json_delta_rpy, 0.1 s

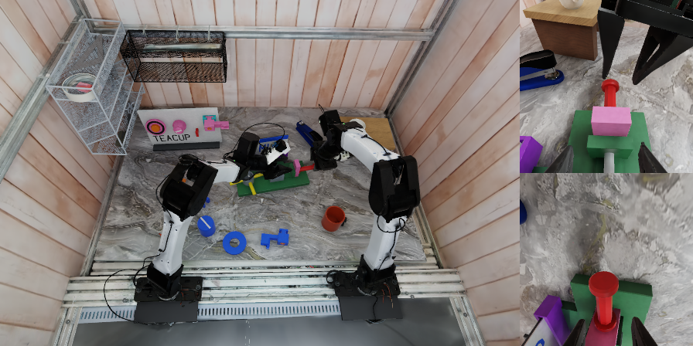R 408 -186 83, 19 21 -96, -96 -17 -23, 38. L 407 -80 86, 18 -91 -37, -98 -20 1, 51. Camera -180 50 950, 54 -3 -84, -3 -100 2

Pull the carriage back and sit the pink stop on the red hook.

{"left": {"position": {"x": -0.2, "y": 0.0, "z": -0.5}, "rotation": {"roll": -0.1, "pitch": 0.2, "yaw": 0.0}, "grip": 0.53}}
